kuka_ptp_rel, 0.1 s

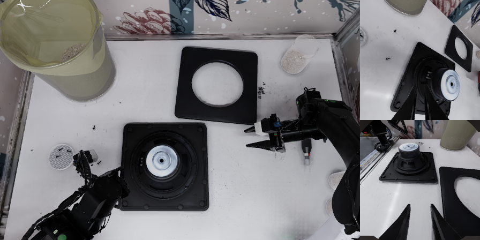R joints -6 118 77 -67 -60 -109, 335 -193 98, -5 88 -48, 100 6 -1, 41. L joints -40 53 33 -32 -19 -62, 232 180 133, 66 -12 -74, 32 -85 42, 16. Camera 147 2 848, 31 1 -95, 0 -100 -1

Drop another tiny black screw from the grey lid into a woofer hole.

R: GRIP(40.4)
L: PTP_REL {A1 3.76, A2 1.24, A3 1.02, A4 -1.66, A5 1.53, A6 -0.66}
L: GRIP(14.9)
